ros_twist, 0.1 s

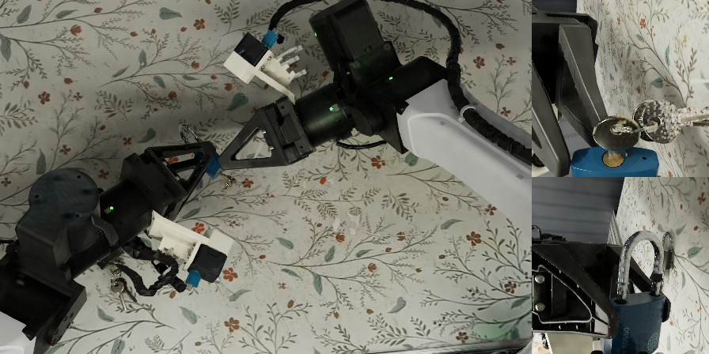R 290 16 131, -31 92 -24, 21 -18 -96, 20. L 293 52 121, 53 -75 -39, -25 30 -92, 37. Camera 164 8 760, 16 -4 -99, -9 -100 3

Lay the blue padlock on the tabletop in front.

right_twist: {linear: {x: 0.033, y: -0.123, z: 0.065}, angular: {x: -0.03, y: 0.05, z: -0.01}}
right_gripper: {position: 0.020}
left_twist: {linear: {x: 0.003, y: 0.002, z: -0.014}, angular: {x: 0.09, y: 0.03, z: 0.02}}
left_gripper: {position: 0.000}
